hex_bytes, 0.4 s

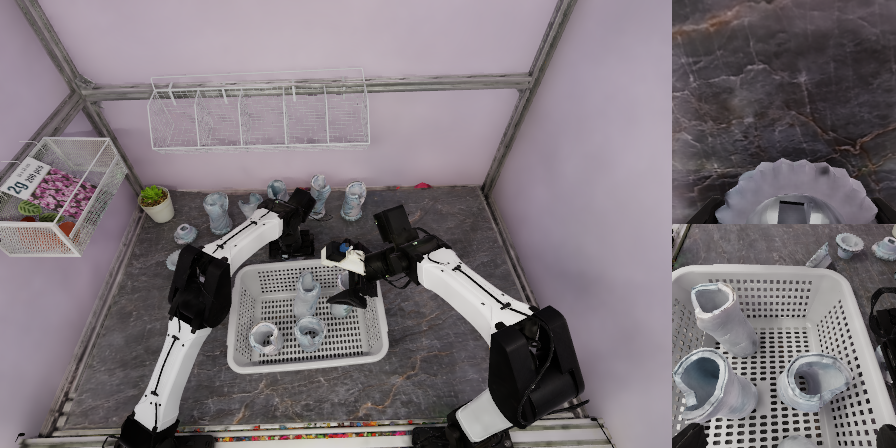R -12 677 407, -83 56 4, -1 -9 100, 88. L -127 841 591, -1 97 26, 100 -1 8, 70. Camera 876, -1 77 64, 100 1 0

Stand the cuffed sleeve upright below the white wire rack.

79B6B98ED96577773F00C800800800800800800ACD
